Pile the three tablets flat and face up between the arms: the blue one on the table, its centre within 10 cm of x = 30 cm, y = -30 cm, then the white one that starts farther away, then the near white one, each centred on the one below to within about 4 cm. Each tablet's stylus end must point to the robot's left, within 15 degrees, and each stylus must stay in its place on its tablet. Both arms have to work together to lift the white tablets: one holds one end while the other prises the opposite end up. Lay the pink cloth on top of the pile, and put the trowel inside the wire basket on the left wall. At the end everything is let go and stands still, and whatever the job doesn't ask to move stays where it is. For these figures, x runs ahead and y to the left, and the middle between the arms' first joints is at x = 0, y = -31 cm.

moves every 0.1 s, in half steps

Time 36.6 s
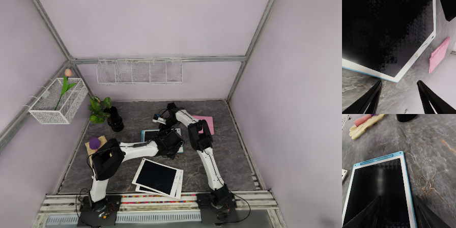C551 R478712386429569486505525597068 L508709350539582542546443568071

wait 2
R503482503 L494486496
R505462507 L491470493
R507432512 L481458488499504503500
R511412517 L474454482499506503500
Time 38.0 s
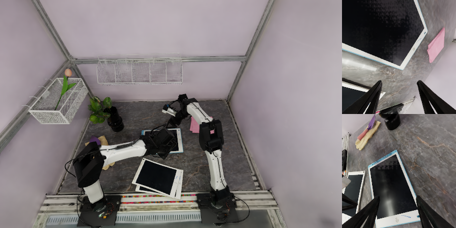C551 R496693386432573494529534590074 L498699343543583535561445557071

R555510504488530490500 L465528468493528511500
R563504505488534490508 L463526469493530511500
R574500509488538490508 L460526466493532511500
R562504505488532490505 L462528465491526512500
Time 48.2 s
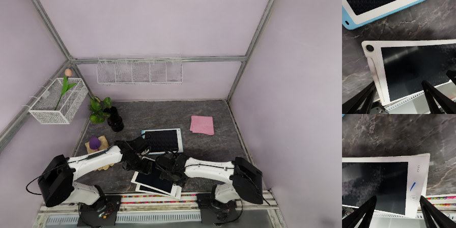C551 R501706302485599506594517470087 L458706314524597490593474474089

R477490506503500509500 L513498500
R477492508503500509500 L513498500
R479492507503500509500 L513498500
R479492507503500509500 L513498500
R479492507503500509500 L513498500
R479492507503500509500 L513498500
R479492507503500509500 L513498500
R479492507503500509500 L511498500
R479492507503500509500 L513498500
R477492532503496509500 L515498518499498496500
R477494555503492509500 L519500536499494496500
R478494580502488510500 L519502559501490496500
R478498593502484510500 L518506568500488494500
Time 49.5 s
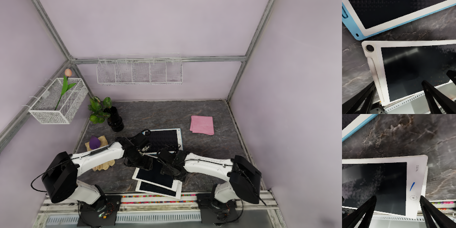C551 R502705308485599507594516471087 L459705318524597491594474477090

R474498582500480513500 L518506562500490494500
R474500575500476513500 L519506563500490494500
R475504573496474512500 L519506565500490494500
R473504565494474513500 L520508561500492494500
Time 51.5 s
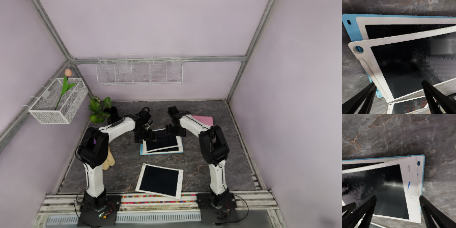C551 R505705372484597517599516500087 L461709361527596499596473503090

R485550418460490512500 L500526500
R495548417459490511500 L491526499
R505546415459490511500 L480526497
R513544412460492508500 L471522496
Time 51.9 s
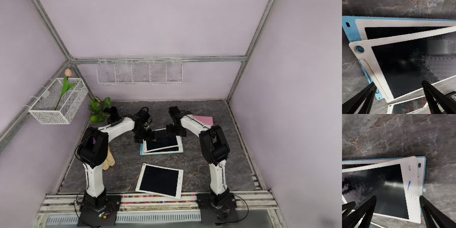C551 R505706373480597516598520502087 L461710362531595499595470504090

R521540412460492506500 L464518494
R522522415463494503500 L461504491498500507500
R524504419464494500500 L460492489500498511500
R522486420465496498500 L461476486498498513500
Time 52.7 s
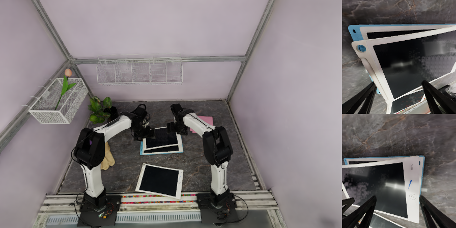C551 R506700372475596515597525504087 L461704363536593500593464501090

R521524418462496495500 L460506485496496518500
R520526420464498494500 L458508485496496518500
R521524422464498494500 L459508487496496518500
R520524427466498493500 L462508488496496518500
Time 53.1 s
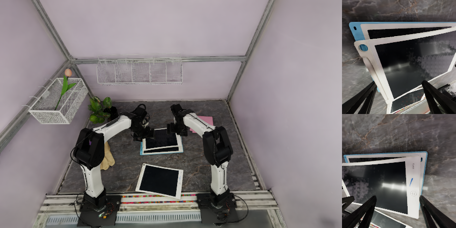C551 R505700370473596511596527504087 L461703362535594499594465502090

R523524434471498491500 L469508490497496516500
R527522446476500487500 L472512493497496516500
R525518457481500488500 L476514494498498511500
R520508472488500490500 L482514496497498510500
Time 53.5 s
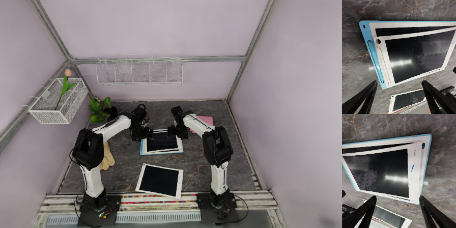C551 R507703364474597503597525502087 L458703361530595499595470502090

R515506482493500492500 L488510496498498505500
R509504490496500495500 L494506500
R508504497 L498504501
R503500501
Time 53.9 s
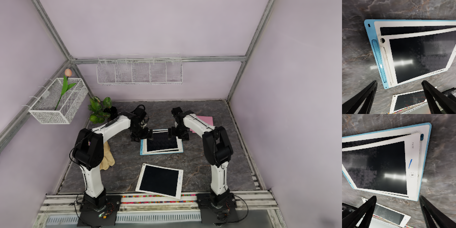C551 R508703362476597499597524501087 L457704361528596499596472503090

R501500504
L502504499
L502504499
hold
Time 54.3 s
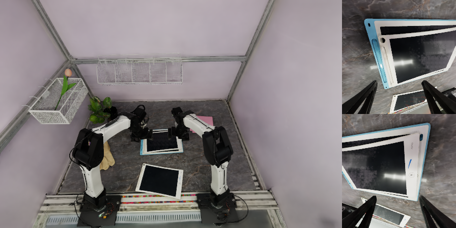C551 R508703362477597499597523501087 L457704361528596498596472503090

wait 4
R498502477500502500500 L503502480500502500500
R500502453500504500500 L504504458
R499502426500508500500 L507500436500506500500
R494498419503510501500 L512486432506508498500
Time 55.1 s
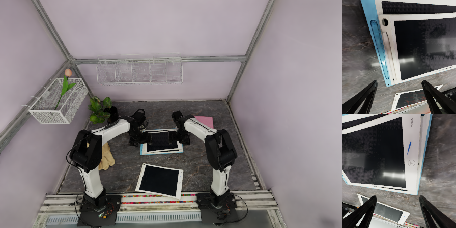C551 R509704353478598498598522502087 L455707353527596494596474503090

R491500422504514501500 L517480434509508497500
R492502454504512501500 L515484458508504497500
R493504456503514501500 L510488458506504500500
R495508446503516501500 L511494454506504500500
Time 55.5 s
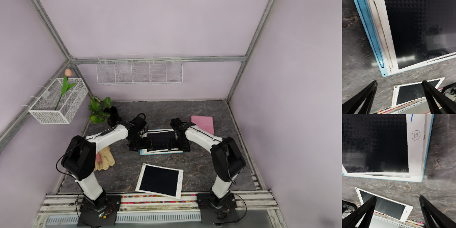C551 R508703342478598500598522499087 L456706344527596495596473498090

R498510424500516500500 L510496433504506501500
R495504446501512502500 L509490454506504500500
R494502453503514501500 L508490459506502500500
R495506446502516499500 L509492454506502500500
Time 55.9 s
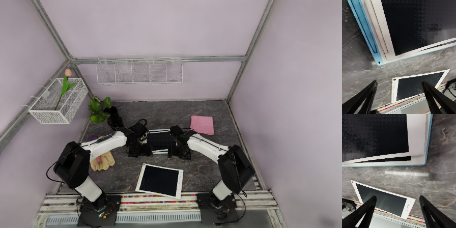C551 R508703332478597501597522497087 L458706335527596494596473494090

R495510423500516500500 L508496433504504501500
R497506446500514500500 L508494452
R497506450500516500500 L507492455504502501500
R497508446501518497500 L508496450504502501500
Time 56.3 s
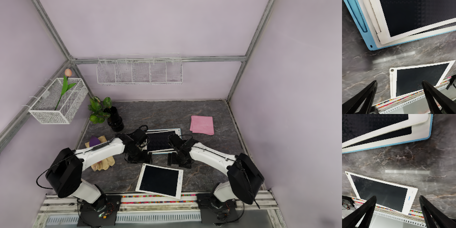C551 R508704319478598502597522494087 L458706324526596493596473491090

R499512422499516498500 L506498434505504502500
R499508445499516498500 L508496450
R501506451499520498500 L507494455504500501500
R502510446499520496500 L504498454504500501500
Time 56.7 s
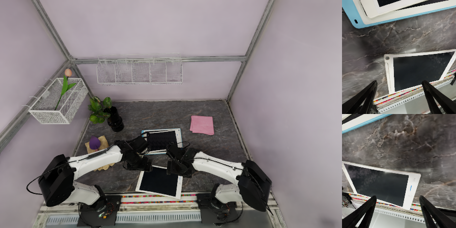C551 R508704308478597503597522492087 L459706314525596492596474487090

R503512433499518496500 L502500446
R504510445499518498500 L504498452503502501500
R504512475501518497500 L504500477
R504516494501516496500 L502504495
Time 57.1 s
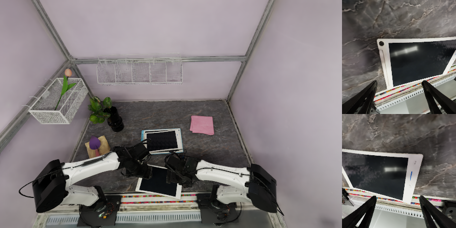C551 R508705299478597503597522489087 L459707307525596491595474485090

R504522505501514496500 L501512502504496501500
R502526506501510496500 L501516504
R501532504501506496500 L501520504
R499536504501506496500 L504522505
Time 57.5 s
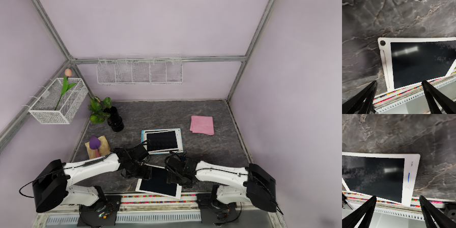C551 R508707299479598504597521486087 L459709306525596492595474485090

R499528504 L506518506
R498526505 L506518506
R496524506 L505520507
R499526504 L503520503
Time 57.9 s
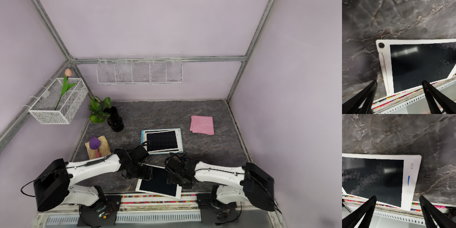C551 R508710299479598504597521486087 L459712307526596493595473485090

R499526504 L501520504
R499526504 L501520504
R499526504 L501520504
R499522504 L501516504
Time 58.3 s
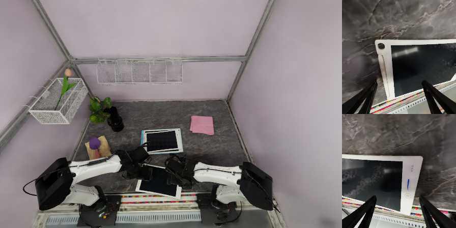C551 R508713299479598504597521486087 L459714307526596493595473485090

R499516504 L504510505
R499512504 L504510505
R499512504 L504508505
R499512504 L502508506
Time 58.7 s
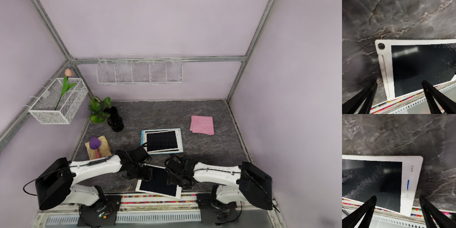C551 R508713299479598504597521485087 L459714307526596493595473486090

R499512503 L502510506
R499512503 L504510505
R499512503 L503508503
R499510503 L503508503
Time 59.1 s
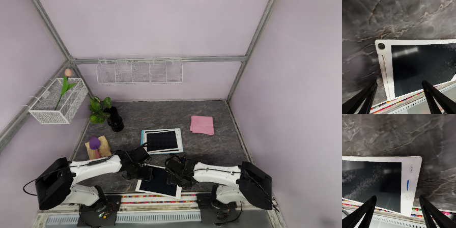C551 R508713299480598504596521484087 L459714307526596493595473486090

R499510503 L502510506
R499510503 L502510506
R499510503 L504508505
R501510502 L503508503
R489506504 L514504503
R479502506 L524498502
R469500509 L532498501
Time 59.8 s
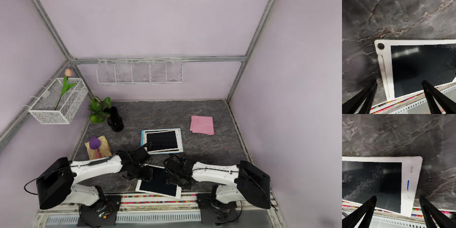C551 R508714299482598504597518484087 L460714306524597494596475485090

R463498509 L539496501
R463498509 L537496502
R467496508502500506500 L532496501
R472496506500500506500 L527496503
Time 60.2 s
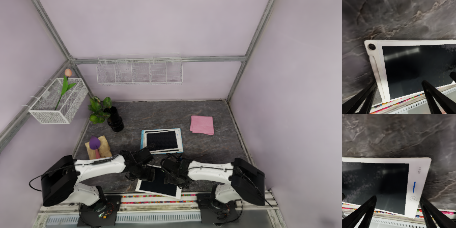C551 R506714300484599504597516484087 L462715306522597494596477485090

R474496505501500508500 L524494502
R474494505501500508500 L522494503
R474494505501500508500 L522492503500500494500
R472494506501500508500 L524492502500500494500
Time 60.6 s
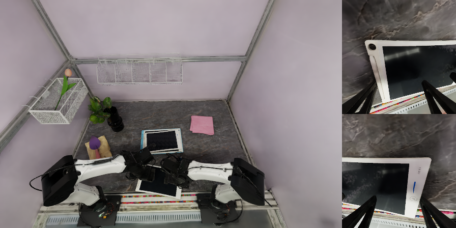C551 R506714300484599503597516484087 L462715306522597494596478486090

R472494506501500508500 L526492501500500494500
R472486506502500510500 L524492502499500492500
R472480506502500510500 L524490502498500490500
R472472506502500510500 L524490502498500488500
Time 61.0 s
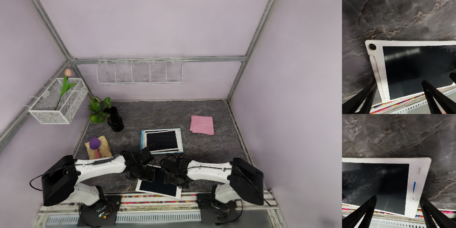C551 R506714300485599503597515484087 L462715306521598495597478486090

R472462506502500510500 L524488502497502486500
R472458506502500512500 L524480502498502488500
R472454506502500512500 L524472502498502488500
R472456506502500512500 L525464499498502488500
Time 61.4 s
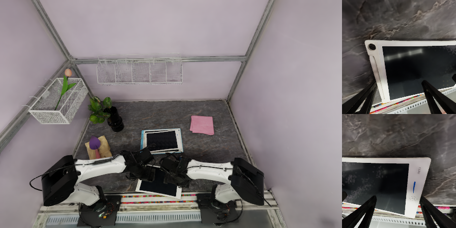C551 R506712300486599503598514484087 L462715306522597494596478486090

R470456506505500513500 L522460503498500490500
R470460506505500513500 L523458504501500491500
R471464508505500515500 L523460504501500491500
R474466510504500516500 L521460505503500490500
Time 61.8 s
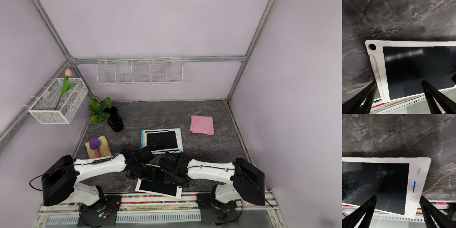C551 R506710299487599502598513484087 L462712306521598493597479487090

R476468509504500516500 L518460504503502490500
R476468509504500516500 L517458505504502492500
R477470508503500514500 L517460505505502490500
R477472508503500514500 L517466505505502490500
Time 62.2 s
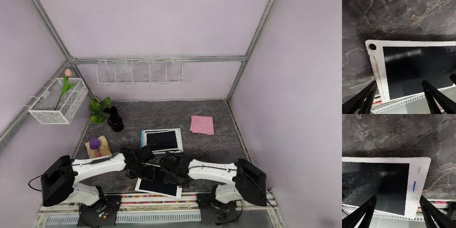C551 R506709299486599503598514484087 L462710306520598492597479487090

R476474509502500512500 L517472505505502490500
R476474509502500512500 L517474505503502490500
R476474509502500512500 L517474505503502490500
R477478508502500512500 L517474507505502490500
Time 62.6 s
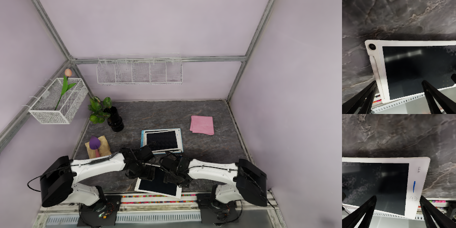C551 R506708300485599503598515484087 L462709306520598492597479487090

R479482506502500512500 L519476506505502490500
R479488506503500509500 L519482506505500490500
R479490506503500509500 L519488506504500492500
R479492507503500509500 L519494506504502492500
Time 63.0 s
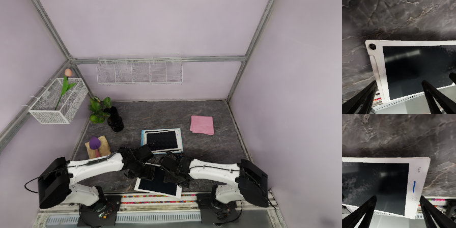C551 R506707300485599503597516484087 L462707306521598493597479487090

R482494509503500509500 L519494506502502493500
R482494509503500509500 L517496505502500493500
R481494507503500509500 L517496505502500493500
R481494507503500508500 L517496505502500493500
R481494507503500508500 L517496505502500493500
R481494507503500508500 L517496505502500493500
R481494507503500508500 L517496505502500493500
R481494507503500508500 L517496505502500493500
R481494507503500508500 L517496505501500491500
R481494507503500508500 L517496505501500491500
R481494507503500508500 L517496505501500491500
R479494531503498508500 L520498525501498491500
R476494556503496508500 L521498546502496493500
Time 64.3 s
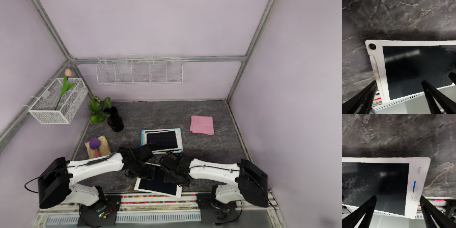C551 R506707301485599504597515484087 L462707307521598494597479487090

R476490581503492508500 L523494570502494493500
R473488589502488510500 L521494582500494494500
R470486577500484511500 L518494574499498492500
R468490571498480513500 L517498570499500492500
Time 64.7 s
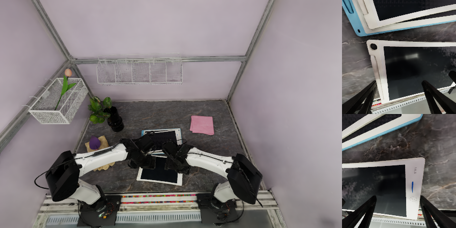C551 R507706315487599506597514482087 L463705319521598497598479493090

R468494569496476512500 L516502567497500492500
R469498560494478513500 L516506562495500493500
R466500559492476513500 L514508563495500493500
R465502557488476515500 L514508561494500494500
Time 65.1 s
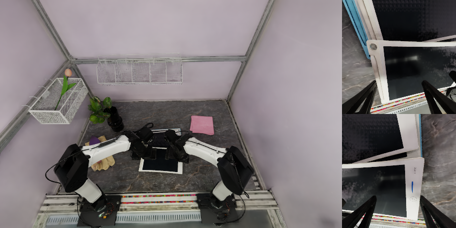C551 R507705332487599509598514487087 L463705333521598501598479498090

R465504549486476516500 L513510555493502492500
R466506546484476514500 L513512555491502493500
R465510538482476515500 L513514553489502493500
R464512530479476514500 L515516548489502493500
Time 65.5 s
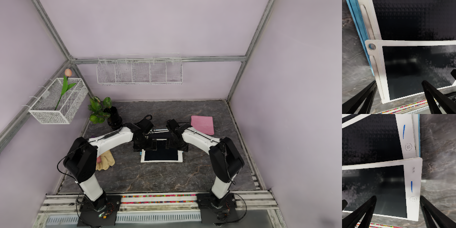C551 R507704349487598513599514491087 L463704346522598504598478502090

R465516526476476515500 L514518546487502494500
R465520521473476514500 L513520542487502494500
R464522513471476513500 L514522539485502495500
R465528502469476513500 L513524531485504495500
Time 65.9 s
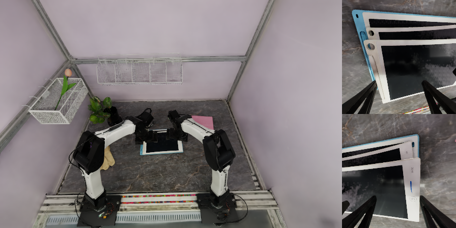C551 R507703365486598516599515496087 L463705359522597506597478506090

R466534489466476512500 L513528525483504495500
R464540460464480513500 L513534502483506495500
R466544436462482512500 L511538483483508495500
R468544418462484512500 L508538469483510493500
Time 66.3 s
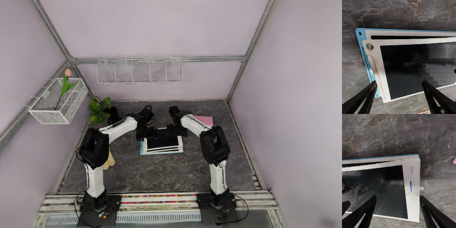C551 R507705372485598516599515500087 L463706365522597507597478508090

R472544417462486512500 L505536468483510493500
R476544417462486512500 L503538467483508493500
R481546418461488510500 L500538466483508495500
R490546414461488510500 L491538463483508495500
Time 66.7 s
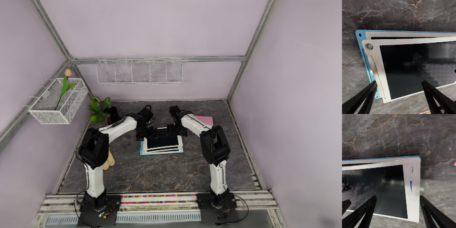C551 R507704373483597517599517501087 L463706365523597507597477507090

R500546413460488508500 L480536463482508496500
R508544412462488505500 L472532463482508498500
R517536413463490503500 L464524464485506499500
R520520414464490500500 L463510462484506504500
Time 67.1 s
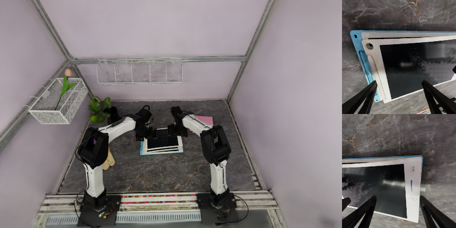C551 R507706372479597515598520503087 L463708365527596506596472506090

R522506413463492498500 L460498459483504506500
R520486414464492496500 L462476459484504510500
R520472414464494496500 L462462459484502510500
R519480417466494493500 L460470459485502512500
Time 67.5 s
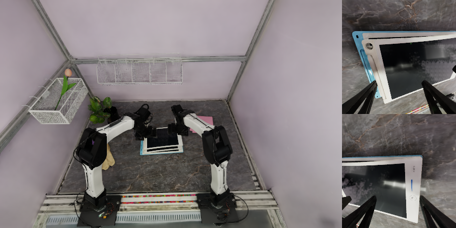C551 R508702372477596515597523504087 L463704366530595506595470504090

R519496417466494493500 L460486459483502512500
R517512413463494492500 L461504457481502513500
R519522412463494492500 L461514457479502514500
R518522415463494492500 L462514459481500513500
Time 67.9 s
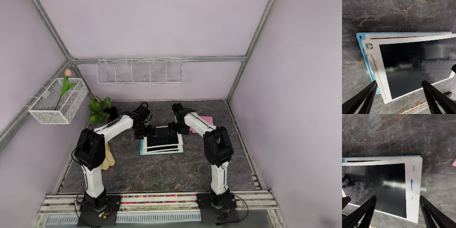C551 R507700372476596514597524504087 L463701365531595506595469504090

R519522417465494491500 L460514459482500515500
R520522420467496491500 L463514462484500514500
R521522429471496489500 L468512465485500512500
R523518441474498488500 L472512470487500511500
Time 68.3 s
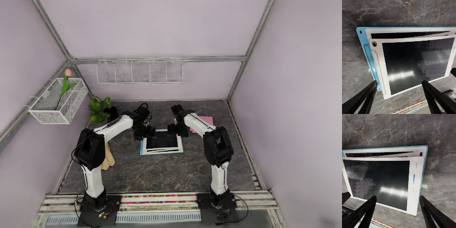C551 R506701367473596507596526505087 L462701363529596503596471503090

R526514454480500486500 L474512475489500510500
R531512468484502486500 L476514481491498510500
R527510475489502487500 L480514486493498509500
R522508485492502490500 L487510494496498508500
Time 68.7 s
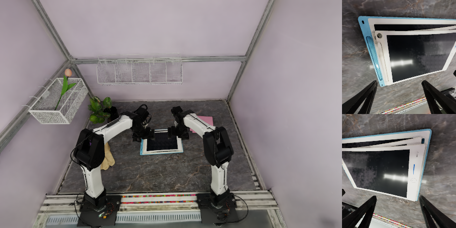C551 R508702363476597500597524504087 L460702360527596498596473504090

R515504495497502492500 L494506500
R511502500 L497504503
R506502504 L499502504
R504500505 L501502504
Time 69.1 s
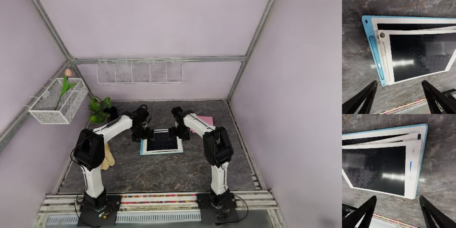C551 R509702362479598499598521504087 L459702360525597498597475505090

hold
L503502503
hold
hold
L503502501
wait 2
R511498513502502499500 L481498490503496501500
R526498525503502497500 L460496476506490504500
R543496536507504495500 L436490464507486508493
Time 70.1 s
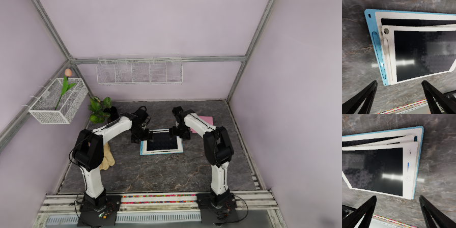C551 R511702363479598500598521503087 L456704357523597497597477507088

R553494547508504493500 L422476460512482509493
R553492551510504492500 L420470467518480508500
R533492539508502493500 L444478480515486505500
R534498535506500494500 L443484478513486506495
